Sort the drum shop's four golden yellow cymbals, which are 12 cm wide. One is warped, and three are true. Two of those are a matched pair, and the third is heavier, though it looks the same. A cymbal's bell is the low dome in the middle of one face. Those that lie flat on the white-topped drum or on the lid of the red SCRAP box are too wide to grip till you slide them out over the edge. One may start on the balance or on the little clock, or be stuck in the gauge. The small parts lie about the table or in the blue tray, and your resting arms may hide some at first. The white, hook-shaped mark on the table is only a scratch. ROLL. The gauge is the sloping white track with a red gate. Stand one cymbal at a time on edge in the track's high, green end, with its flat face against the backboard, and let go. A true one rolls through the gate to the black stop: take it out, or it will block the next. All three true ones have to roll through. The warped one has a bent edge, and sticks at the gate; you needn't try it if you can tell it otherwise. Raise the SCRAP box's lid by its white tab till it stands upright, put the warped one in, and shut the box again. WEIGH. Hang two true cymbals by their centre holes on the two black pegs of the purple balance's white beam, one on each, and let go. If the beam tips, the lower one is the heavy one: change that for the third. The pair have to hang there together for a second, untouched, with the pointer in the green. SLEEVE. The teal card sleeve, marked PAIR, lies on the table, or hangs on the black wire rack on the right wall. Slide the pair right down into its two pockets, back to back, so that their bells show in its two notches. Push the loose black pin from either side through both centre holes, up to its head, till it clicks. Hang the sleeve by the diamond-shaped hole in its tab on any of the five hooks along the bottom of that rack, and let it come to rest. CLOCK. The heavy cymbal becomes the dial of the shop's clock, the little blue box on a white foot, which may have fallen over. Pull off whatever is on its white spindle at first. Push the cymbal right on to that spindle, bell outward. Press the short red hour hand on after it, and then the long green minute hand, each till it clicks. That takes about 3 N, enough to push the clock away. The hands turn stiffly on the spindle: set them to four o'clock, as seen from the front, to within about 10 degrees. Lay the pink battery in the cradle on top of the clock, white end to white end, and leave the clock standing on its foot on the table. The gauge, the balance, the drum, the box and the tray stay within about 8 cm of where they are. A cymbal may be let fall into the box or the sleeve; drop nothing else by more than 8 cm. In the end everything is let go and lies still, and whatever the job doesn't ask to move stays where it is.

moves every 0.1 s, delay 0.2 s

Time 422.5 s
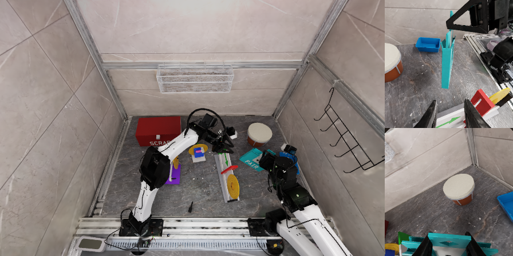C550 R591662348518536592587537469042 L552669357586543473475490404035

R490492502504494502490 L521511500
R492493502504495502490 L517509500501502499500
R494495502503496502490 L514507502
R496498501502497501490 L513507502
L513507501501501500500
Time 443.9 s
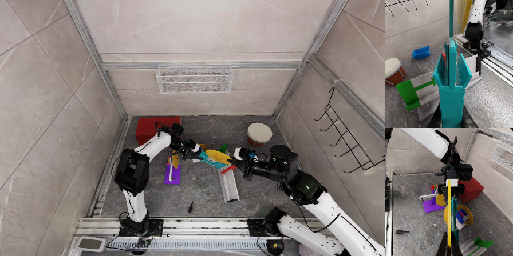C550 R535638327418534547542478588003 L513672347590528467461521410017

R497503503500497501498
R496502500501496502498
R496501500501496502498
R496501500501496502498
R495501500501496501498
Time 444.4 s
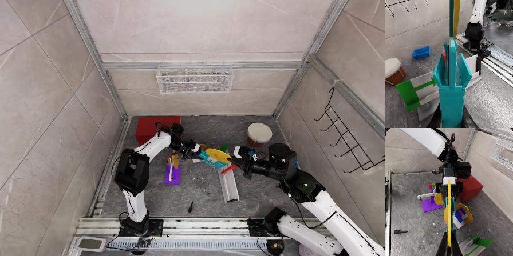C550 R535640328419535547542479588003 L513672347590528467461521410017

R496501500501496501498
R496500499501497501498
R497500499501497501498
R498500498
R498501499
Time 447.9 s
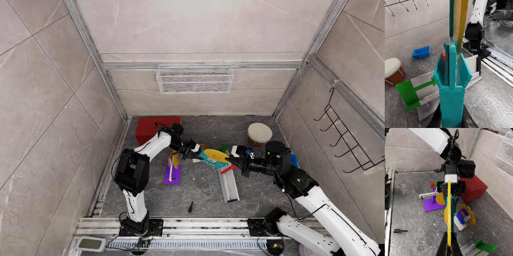C550 R534643331417536542538480591003 L513672347590528467461520410017

R499503506502502500498
R499505506503502501498
R498508506503502501498
R498509505503502501498 L501498499
R498511505502502501498 L501497498
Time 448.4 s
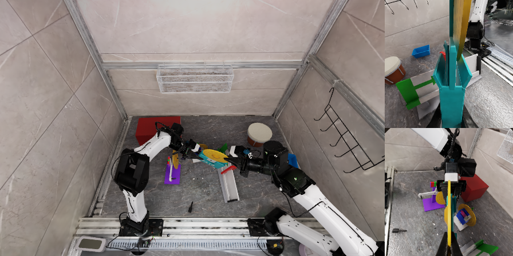C550 R533645332417535543538479590003 L512673348590530468461520410017

R498512505502503501498 L501496498
R499510505 L501496498
R500509504 L501495498
R500508503 L501496498
R500510503 L501496498
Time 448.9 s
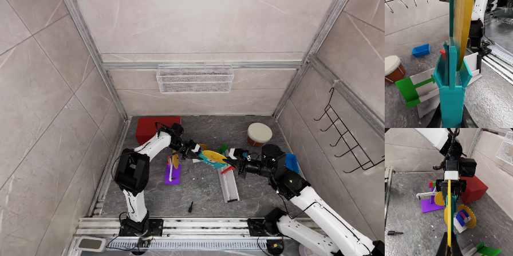C550 R532649332416532543538478590003 L512673348590530468461520410017

R501510503499503499498 L501496498
R501509502499502498498 L501498499
R502508501499502498498
R502507501498502498498
R502507501499502498498
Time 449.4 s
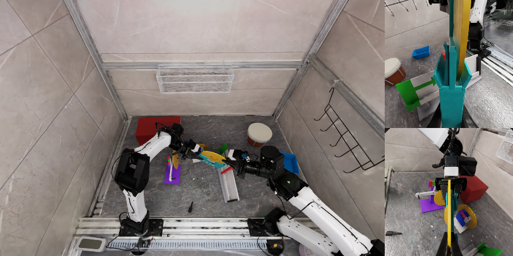C550 R532650333416532544539478590003 L513672347590528467461521410017

R501507501498502498498
R501507500498502498498
R502506501498502498498
R502506501498502498498
R502506501498502498498
R502506501
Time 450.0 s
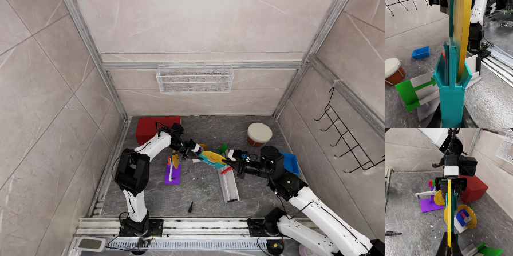C550 R532651333416532544539478590003 L513672347590528467461520410017

R501504501 L498500501
L498501502
L498501502
L498501502
R500498500 L498501502
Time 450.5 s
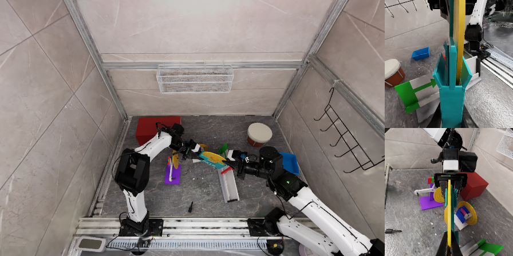C550 R533653333417534545540479589003 L513672347590527467461520410017

R500498500 L498501502
R500498500 L498501501
R500498500
R500498500
R500498500
R500498500
R499498500
R499498499
R499497499
R500497500
R500497500
R500497500
R500497500501500501516
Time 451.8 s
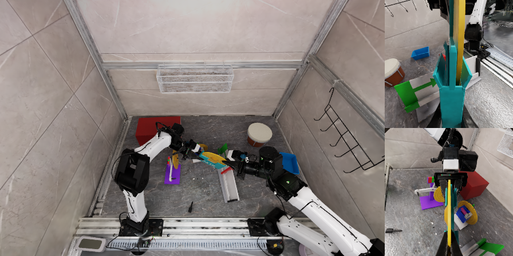C550 R533653333417535545540479589003 L513672347590528467461520410017

R500497500501500501516
R500497500501500501512
L501498501
R501503497498499499500 L501496501
R502506495497498498500 L501496501
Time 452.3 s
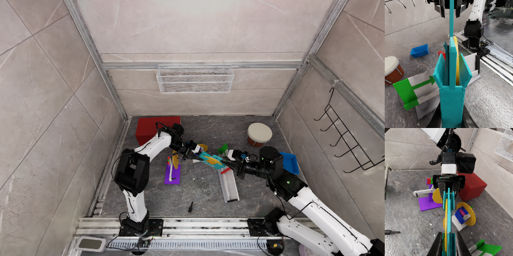C550 R533652333417533546540478589018 L513673347589530467460520410017

R507505491497498498500 L501496501
R512504486496497498500 L501496501
R516499487498498499500 L502497503
R516496489499498499500 L503497506500499498490
R510498491 L497499507502494500490
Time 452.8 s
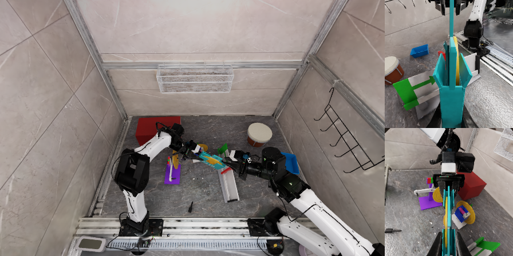C550 R536651332418533547542478588018 L513673347589530467460520410017

R505501493498498499500 L490501508504489502490
R501505493497497498500 L480499494501486502490
R500507494497497498500 L476495485500486503490
R500508495497497498500 L475495478499486502490
R500506495497497499500 L481497485499489503490
